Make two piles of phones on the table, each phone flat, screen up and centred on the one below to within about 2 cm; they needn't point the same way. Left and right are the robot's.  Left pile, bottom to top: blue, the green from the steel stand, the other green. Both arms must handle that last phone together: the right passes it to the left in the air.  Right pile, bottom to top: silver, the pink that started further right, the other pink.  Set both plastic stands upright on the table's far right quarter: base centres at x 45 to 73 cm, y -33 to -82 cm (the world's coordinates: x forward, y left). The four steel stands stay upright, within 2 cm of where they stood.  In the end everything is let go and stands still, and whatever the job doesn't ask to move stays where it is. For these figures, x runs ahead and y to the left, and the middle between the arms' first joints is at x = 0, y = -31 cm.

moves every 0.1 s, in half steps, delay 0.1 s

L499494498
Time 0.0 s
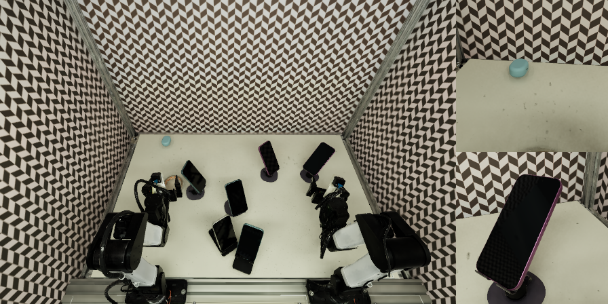C551 R597696370523512597597505476094 L435694373489512599599500511094

L495488496499498498500
L493478493498498497500
L492466491497496495500
L489462491494496495500
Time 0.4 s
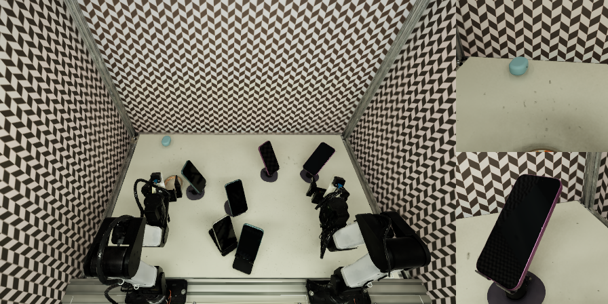C551 R597696370523512597597505476094 L435693372490513599599500511094

L487466492491494494500
L488468494488492494500
L489470495488492494500
L494468492485490493500
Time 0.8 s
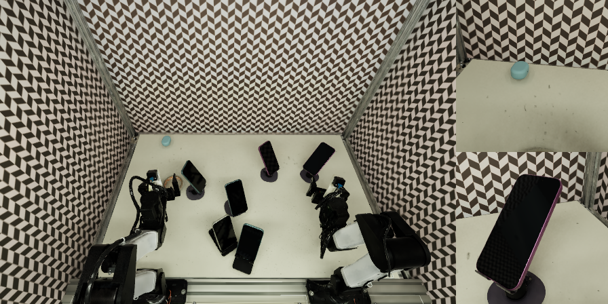C551 R597696370523512597597505476094 L434687370489516598599497512094

L499466491484490494500
L508462487481488494500
L516462484480488492500
L534464479473484492500
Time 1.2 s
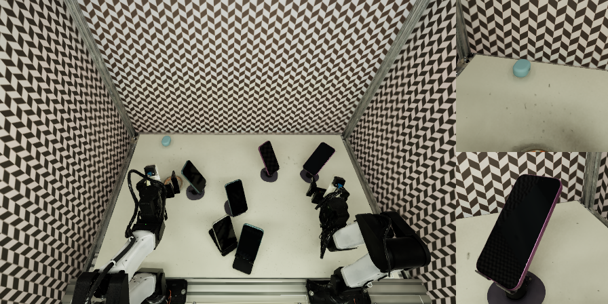C551 R597696370523512597597505476094 L436680368487522597599495514094

L548466474468482493500
L572468470463478492500
L580474462459474494500
L588486459456470496500
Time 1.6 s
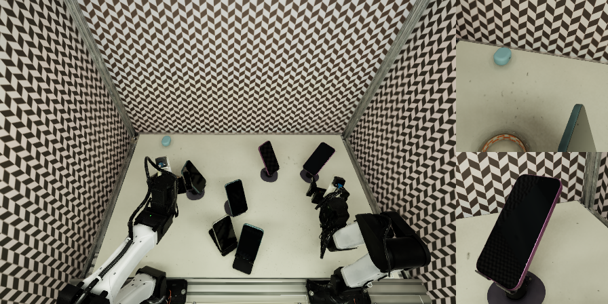C551 R597696370523512597597505476094 L450672366489534593599491515094

L587502457454466500500
L586510455453464503500
L586510453456464503500
L585514451459466504500
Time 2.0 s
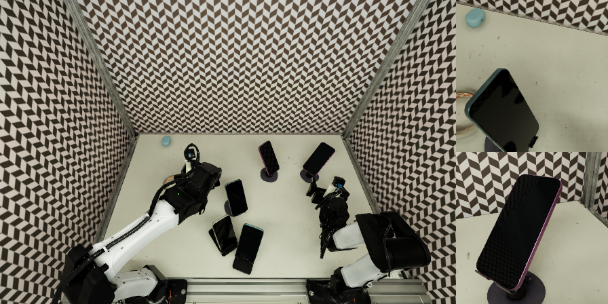C551 R597696370523512597597505476094 L474670363487555583597491521094

L587520450460468506500
L584536452461470507500
L583546455462472509500
L568558458466474507500
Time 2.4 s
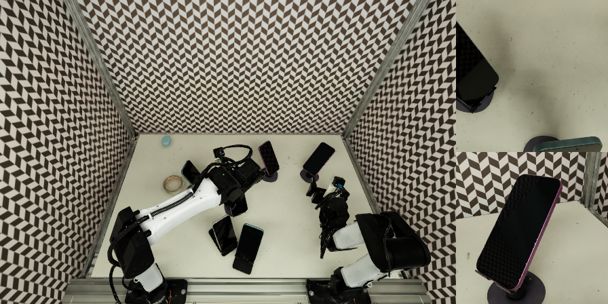C551 R597696370523512597597505476094 L497673359482570569595493532094

L557560463467478505500
L529548468475482505500
L512532475480488506500
L495514479487492509500
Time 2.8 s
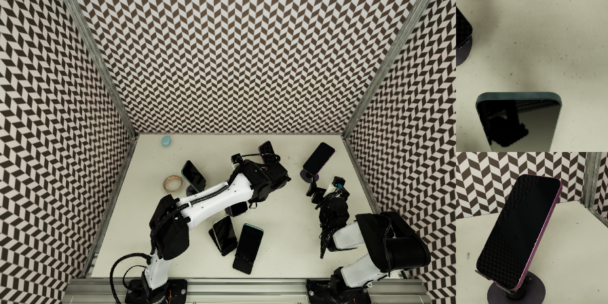C551 R597696370523512597597505476094 L510682356478579557591496540094

L489502484491496508500
L485500486495498511500
L484500487495498511500
L483500490496500512500
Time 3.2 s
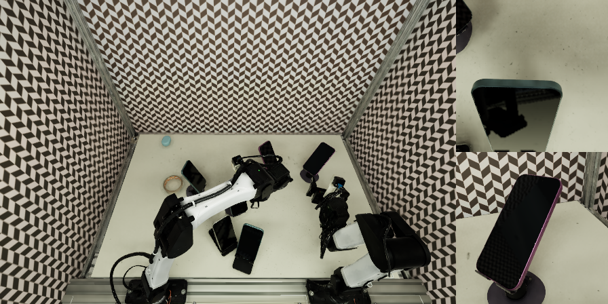C551 R597696370523512597597505476094 L511683355478581554590496543094

L483500490496500512500
L485500493498500511500
L489500495498500508500
L492500498500500507500
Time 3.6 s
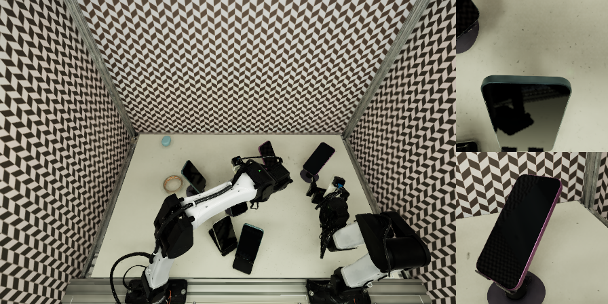C551 R597696370523512597597505476094 L510683353476581553590499543094

L494498502
L498496504
L498496504
L498496504
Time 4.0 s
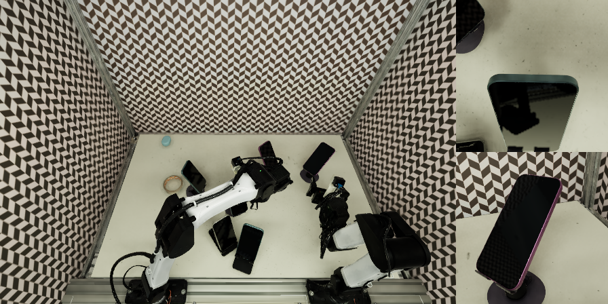C551 R597696370523512597597505476094 L509683353474581552590502543094

L499498503
hold
hold
hold
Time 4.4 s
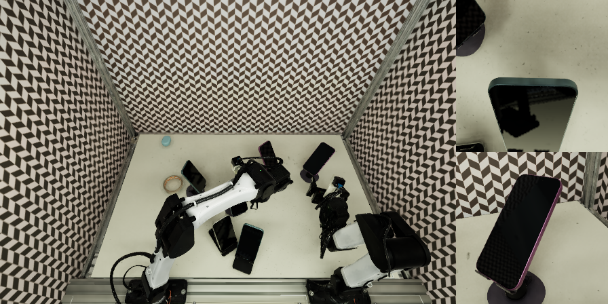C551 R597696370523512597597505476094 L509683353473581553590502543094

L497514507
L493526515499502498500
L487548526498502497500
L482560534497504495500
L481556540497504492500
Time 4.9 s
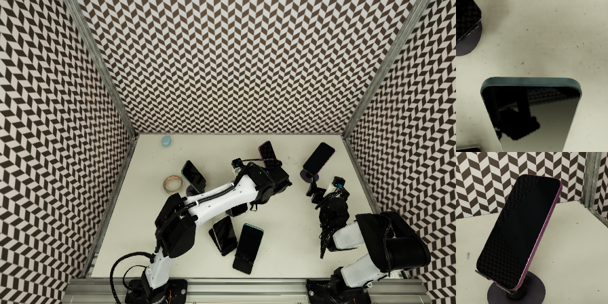C551 R597696370523512597597505476094 L508688354472580553591503542094

L488544540499506488500
L499528530499506488500
L503518522499506488500
L505508514499504488500
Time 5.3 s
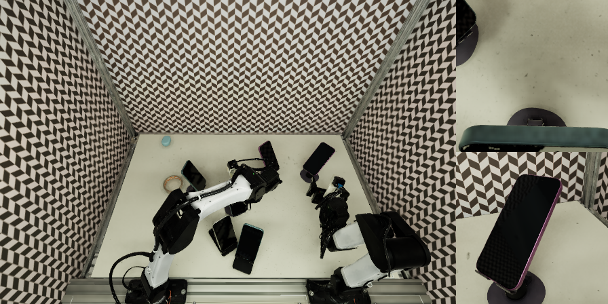C551 R597696370523512597597505476094 L505696359471580552591505542094

L502508506498504489500
L499504503496504491500
L498502501497502492500
L497498499495502493500
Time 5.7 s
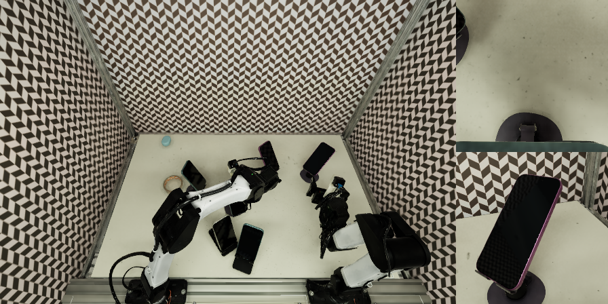C551 R597696370523512597597505476094 L506698361474580554591503541094

L496498498495502493500
L496498498495502493500
L496496498495500493500
L499492498498500494462
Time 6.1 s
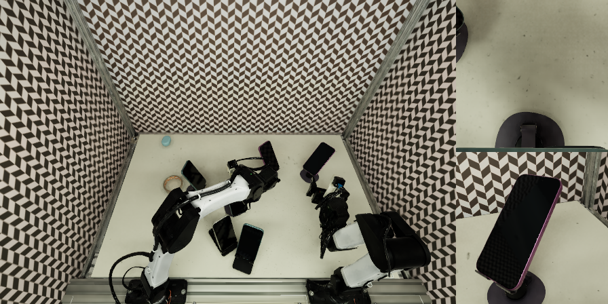C551 R597696370523512597597505476094 L505699361474581552591503540094

L502490499499500496462
L502494499501500497480
L500496500502500499486
L500496500502500499486
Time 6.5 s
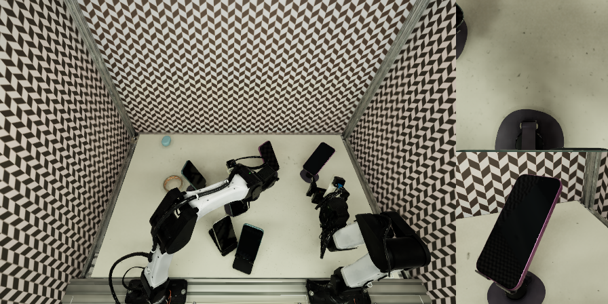C551 R597696370523512597597505476094 L505698361476582551591501540071

L500496500502500499486
L499486503
L499476503
L497454507
L500434510
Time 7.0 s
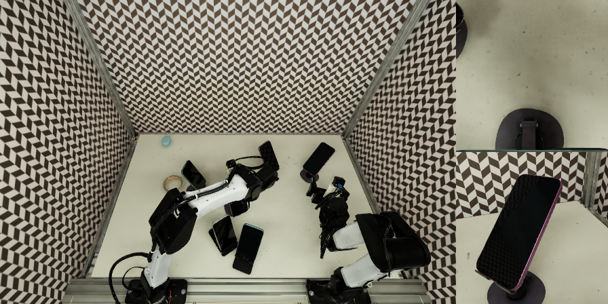C551 R597696370523512597597505476094 L505698361476583551592501540071

L484426509499498496490
L464434501494496495490
L429454486484494491490
L409466478477494487490
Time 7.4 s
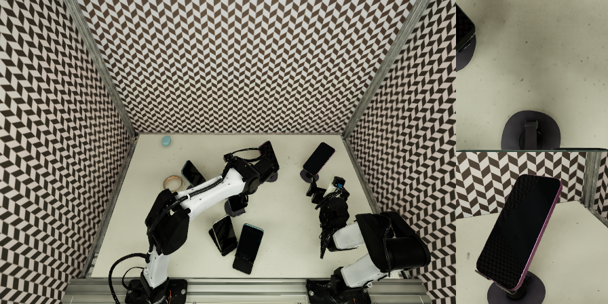C551 R597696370523512597597505476094 L502689362478584550591499542071

L394482469471494483490
L388498461467494484490
L388514458463494482490
L387524456461496478490
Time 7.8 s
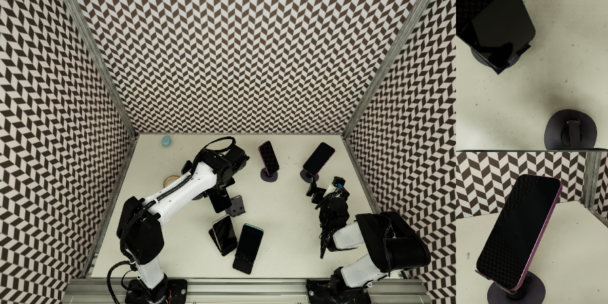C551 R597696370523512597597505476094 L483684358483591537587497549071

L388532458460496477490
L388536458461496476490
L395542463460498474490
L397548467462498473490
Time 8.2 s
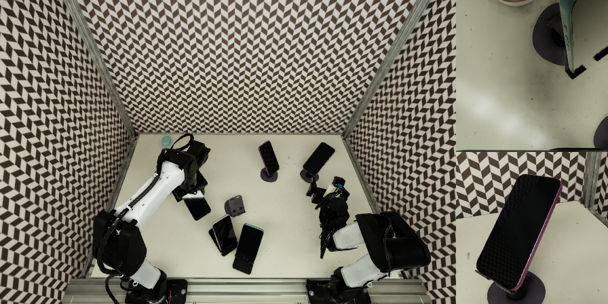C551 R597696370523512597597505476094 L460688353490598519582497558071

L400558474461500471490
L403564479462500470490
L408576490461500471490
L411590498458500471490
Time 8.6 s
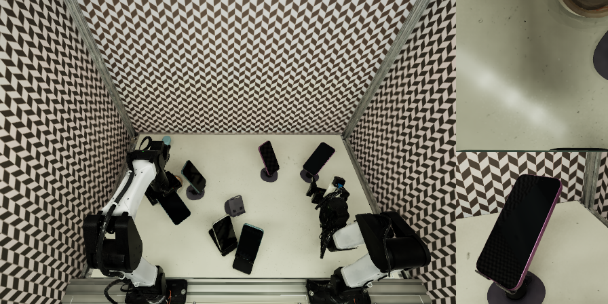C551 R597696370523512597597505476094 L439694350502600504575496566071

L417596506460500470490
L416588516464500469490
L429572524472500470490
L442564521475498474490
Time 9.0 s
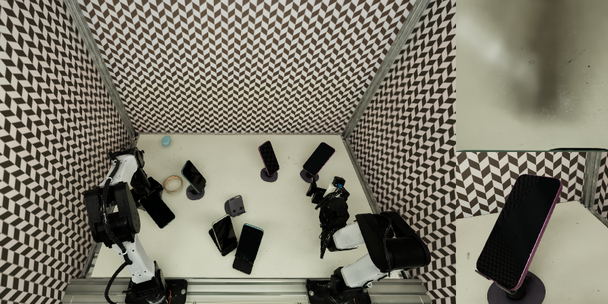C551 R597696370523512597597505476094 L422709352514598486571500570071

L468548507478500479490
L486536497480500482490
L504520488484502484490
L511510488485500486490
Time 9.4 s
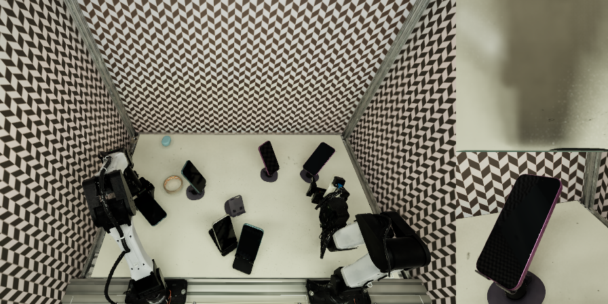C551 R597696370523512597597505476094 L413716355519596481571500571071

L513508486486500487490
L513508486485498489490
L513512486486498490490
L513512486486498490490
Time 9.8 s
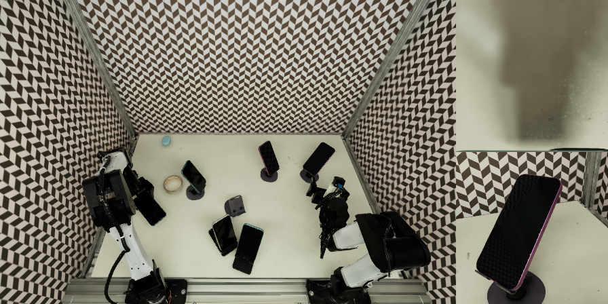C551 R597696370523512597597505476094 L413716355520596480571499570071

L511510485487498492490
L508504490491498494490
L505498494
hold
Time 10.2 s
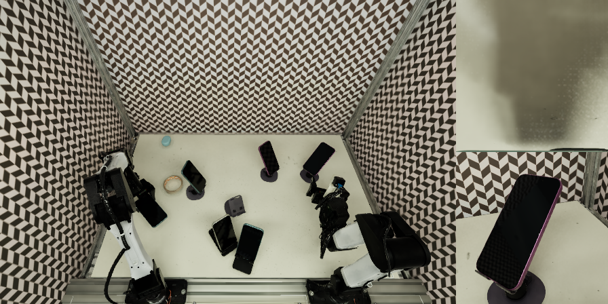C551 R597696370523512597597505476094 L414718354524594475571501570071

hold
hold
hold
hold
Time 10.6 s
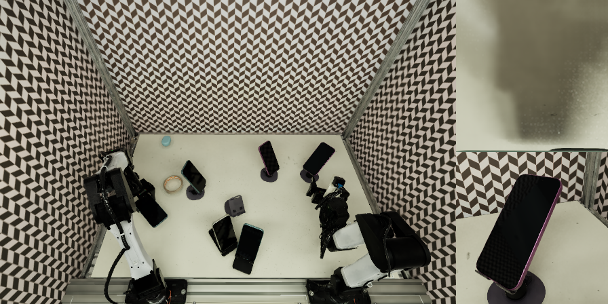C551 R597696370523512597597505476094 L415717354525594475571501570071

R493498497 L500512500
R484496494497500502500 L498522501
R467490484492500503500 L498536501
R448482477489498505500 L500548500
R437480468486500507500 L499550498
R438488463478502508500 L499546498
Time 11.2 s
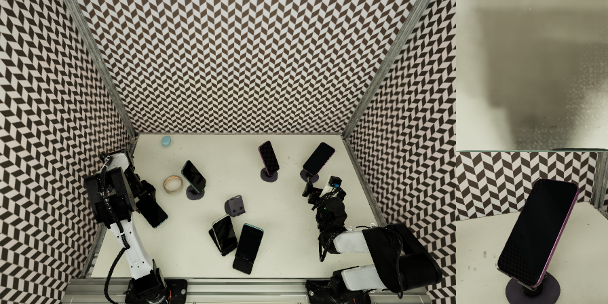C551 R592693368520513597598506479094 L415720354525593474571501570071

R438494460473506507500 L498534501
R443492456472508505500 L498526501
R445492453469508504500 L500520500
R451494446468510503500 L500516500
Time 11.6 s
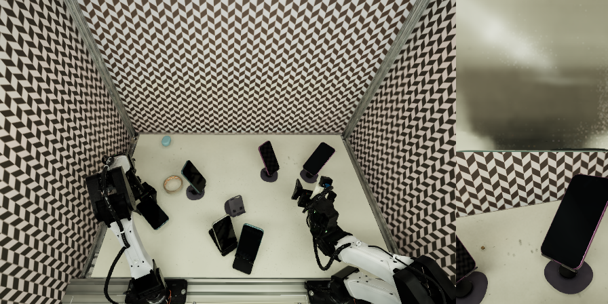C551 R578687362514519597598511484094 L415724354525593474571501571071

R452490441467510501500 L501516497
R454486437468510500500 L502514496
R458484432470510499500 L502514496500500500523
R463482428472512498500 L501512497500500500523
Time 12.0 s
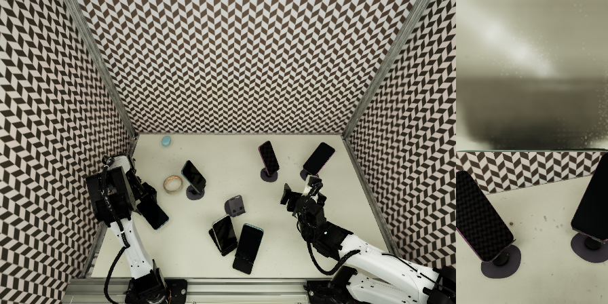C551 R563682354509533594598513486094 L415725354525594475571500571074

R466482426473512497500 L500508500500500500517
R468482425475512495500 L497506502
R467482421475512493500 L498492501
R468478418477512494500 L498478501
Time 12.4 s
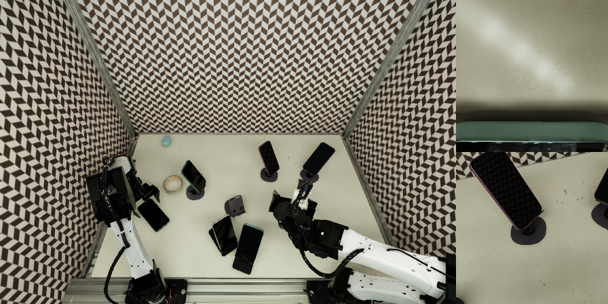C551 R550677343505545589598515487094 L415726353525593475571500571093

R466476412477514494500 L506448508505498507500
R467474406478514493500 L513420515508496512500
R462480400476514490500 L529382536519490524500
R460486396476512490500 L541350552528486534500
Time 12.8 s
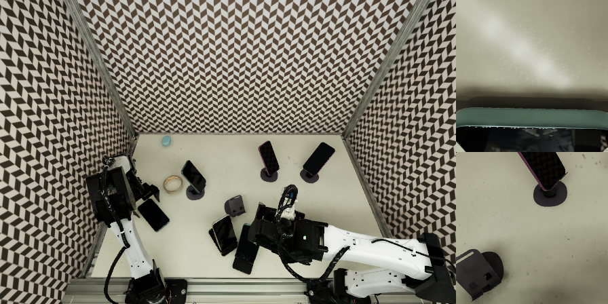C551 R538673331502555583598517486094 L415724353526593474569501572093

R459508397473512489500 L552336559534482542500
R458528400471512486500 L553340556535476544500
R467544416474514484500 L550354548532472543500
R471550430477512484500 L547364543532470543500
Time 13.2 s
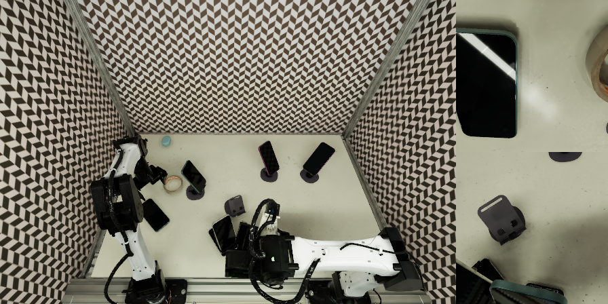C551 R521674313502567574597516483094 L425702363509599491565501576093

R490540454483510485500 L552370540533470545500
R500526468488508486500 L557372536537470547500
R512508482494506487500 L566380532540470548500
R516500489498504487500 L570388527543470548500
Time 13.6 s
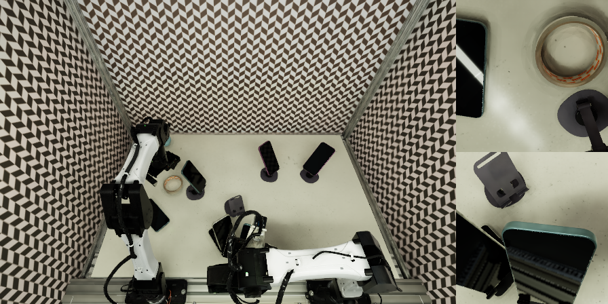C551 R515681306506574567597513478094 L438686371489599504558503582093

R520498494500500486500 L577410524543468548500
R521496495503500486500 L582434524543468548500
R520496498503500486500 L573476525537470547500
R520496498503500486500 L563508525533472545500
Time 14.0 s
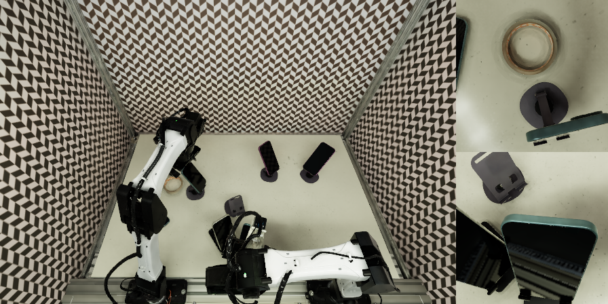C551 R515681305506575566596513476094 L456676374469593520551499586093

R519496499503498486500 L533510523528476537500
R514496500502498489500 L516500523526480528500
R510496500502498492500 L498480521524486517500
R506496501 L490468517521490512500
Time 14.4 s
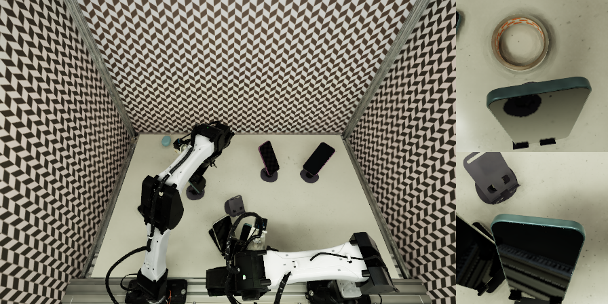C551 R517681304510574566597509476094 L465683375453586522543501590093

R502498503 L489466512518496509500
L492468510515498507500
L494472509512500506500
L494472509512500506500
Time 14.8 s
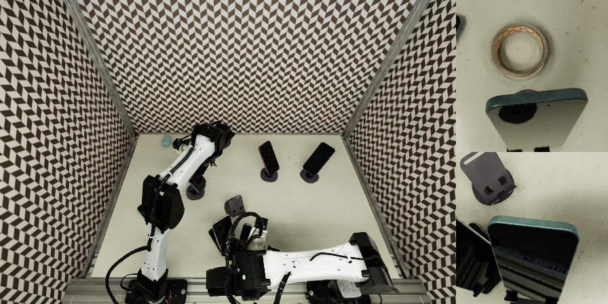C551 R518681304511574566597507476094 L464682376451584523540498592093

L496474508509500506500
L498480504508502504500
L500486500
L501494497
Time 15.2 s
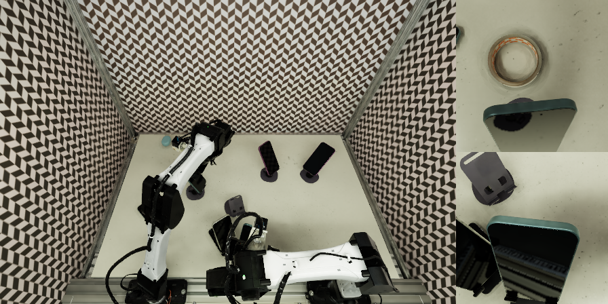C551 R518681304511574566597507476094 L463679378448581527540495592093

L501496497
hold
hold
hold
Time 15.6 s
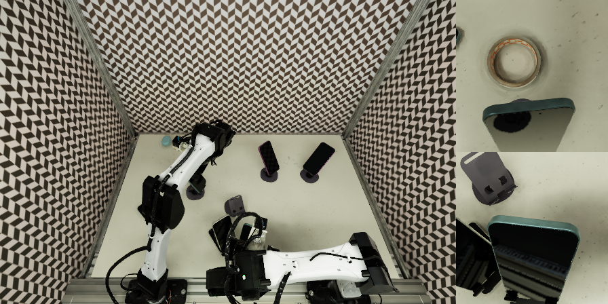C551 R518681304510574566597507477094 L463679378448581527540495591093

hold
hold
hold
hold
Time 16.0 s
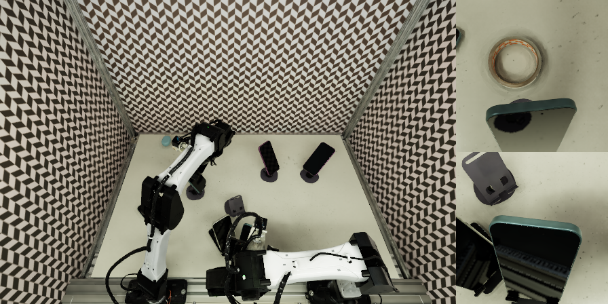C551 R517681304510574567597508477094 L463679377448581527540495591093

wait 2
L498516504499498503500
L493532505500498507500
L487552509501496512500
L483564514505494514500
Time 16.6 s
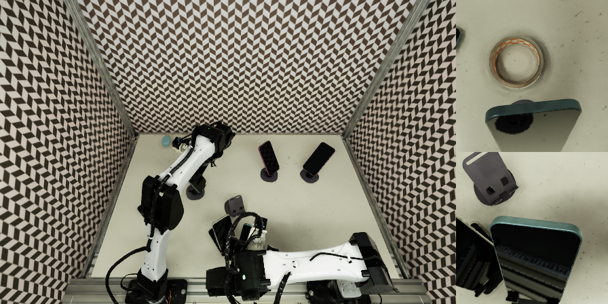C551 R517681305510574567597508477094 L462682377447580526541497591093

L484562519509492513500
L484560523511492512500
L487548523510494508500
L489542522508494504500
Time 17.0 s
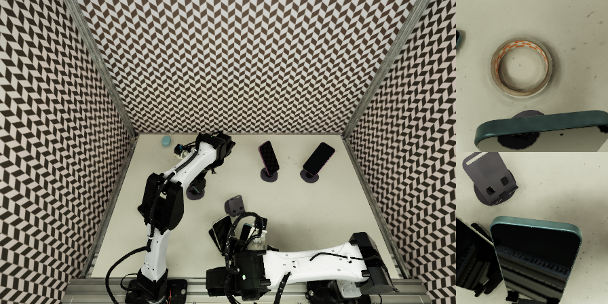C551 R517681305510574567597508477094 L460691377442577526540499592093

L492532517505496504500
L492526513
L490522510
L490520507
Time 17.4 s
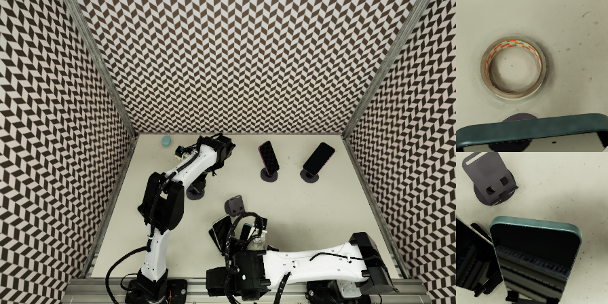C551 R517681305510574567597507477094 L461693378442576529540496592093

L490516507
L489516505498496504500
L489516505498496504500
L489516505498496504500
L491516504498496504463
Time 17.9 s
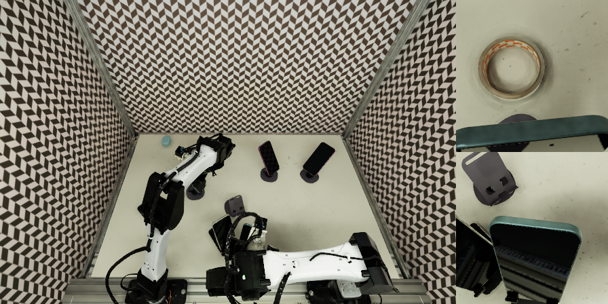C551 R517681305510574567597507477094 L460694379441576529539495592093

L494516502497498502463
L498512501497498502481
L500512500496498501486
L500512500497498499486
